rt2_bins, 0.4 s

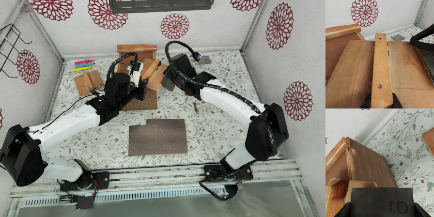R 382 -100 236, 80 16 -58, -32 -70 -64, 64. L 337 31 250, 81 -48 -35, -51 -86 1, 19. Camera -186 -29 861, 53 -2 -85, -6 -100 -2

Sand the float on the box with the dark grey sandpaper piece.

0 143 118 126 128 128 128 98 128 128 128 128 128 129 255
